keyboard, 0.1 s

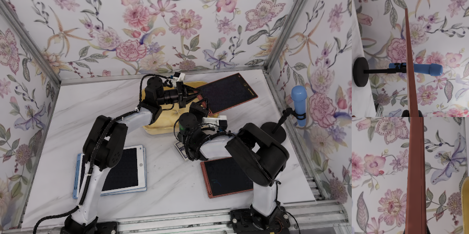R 103 656 507, 47 -1 88, -3 100 3, 5. L 79 654 547, 99 -2 16, -1 -100 -4, 6. Camera 847, -2 84 55, 100 2 0

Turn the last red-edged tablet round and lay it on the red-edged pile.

R> a1 r1 x5 L> x2
